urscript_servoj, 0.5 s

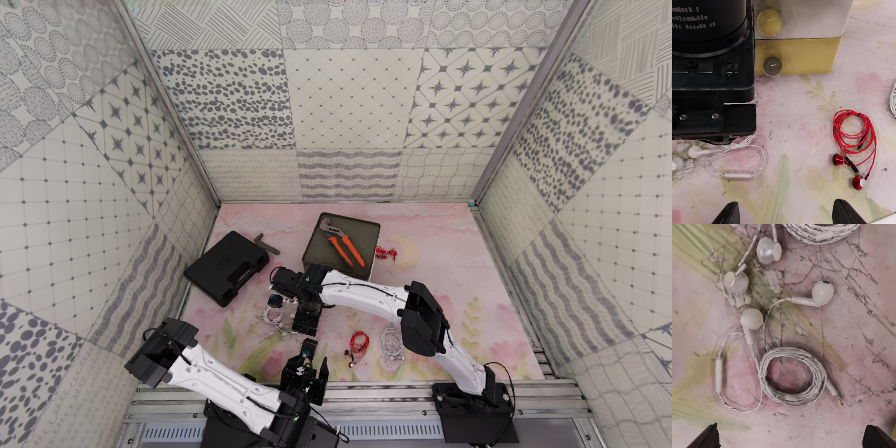R joints 66 133 120 -69 0 -12, 194 139 80, 3 12 -99, 98 -21 1, 76. L joints -113 72 42 -71 -57 -102, 69 112 142, 79 -25 -56, -29 -96 0, 50. Camera -101 57 878, 64 0 -77, -1 -100 0
servoj([1.1566, 2.3246, 2.1011, -1.2103, -0.0003, -0.2126]) # right
rq_move(47) # right
servoj([-1.9809, 1.2615, 0.7390, -1.2347, -1.0008, -1.7887]) # left
rq_move(117) # left

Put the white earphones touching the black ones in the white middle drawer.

servoj([1.1697, 2.4440, 2.2622, -1.3430, 0.0108, -0.2436]) # right
rq_move(45) # right
servoj([-1.9809, 1.2611, 0.7389, -1.2334, -1.0008, -1.7870]) # left
rq_move(119) # left
